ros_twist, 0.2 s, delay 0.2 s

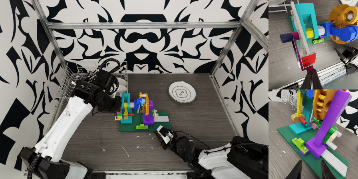R 221 -69 101, 77 59 -25, 64 -72 28, 33. L 254 138 272, 25 -37 -89, -20 -92 33, 0. Camera -125 73 887, 63 -2 -78, -1 -100 1

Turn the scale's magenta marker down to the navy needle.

right_twist: {linear: {x: 0.176, y: -0.105, z: -0.044}, angular: {x: -0.41, y: -0.15, z: 0.86}}
right_gripper: {position: 0.034}
left_twist: {linear: {x: -0.031, y: -0.003, z: -0.051}, angular: {x: 0.00, y: -0.01, z: -0.03}}
left_gripper: {position: 0.000}
